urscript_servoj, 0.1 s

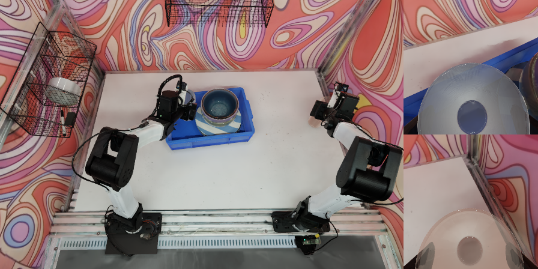R joints -20 95 53 5 0 -1, 427 -464 118, 75 -28 -60, -34 -94 1, 78. L joints -21 103 57 16 0 1, 468 121 114, 80 -31 -51, -36 -93 0, 89. Camera -113 47 896, 48 1 -88, -1 -100 -1
servoj([-0.3550, 1.6494, 0.9165, 0.0829, -0.0034, -0.0176]) # right
rq_move(35) # right
servoj([-0.3697, 1.8043, 0.9888, 0.2808, 0.0004, 0.0121]) # left
rq_move(4) # left

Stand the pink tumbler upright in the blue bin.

servoj([-0.3534, 1.6193, 0.9433, 0.0301, -0.0021, -0.0175]) # right
rq_move(100) # right
servoj([-0.3688, 1.7410, 0.9722, 0.2483, -0.0002, 0.0074]) # left
rq_move(0) # left
